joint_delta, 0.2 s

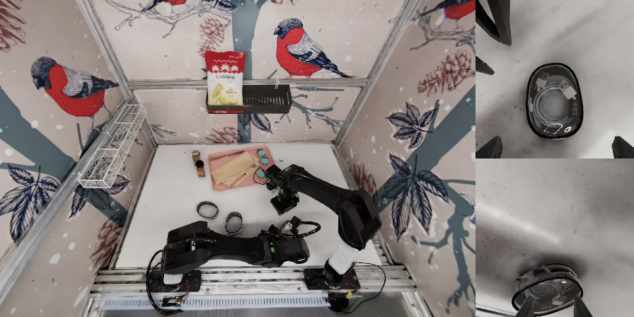R joints 33 101 77 -72 1 6, 243 -142 93, -9 -6 -99, 47 -88 1, 30. L joints -83 108 71 -19 -30 -36, 132 -138 93, 55 -42 -72, -62 -79 -1, 92. Camera -122 56 887, 65 0 -76, -1 -100 -1

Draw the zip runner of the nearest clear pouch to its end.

done
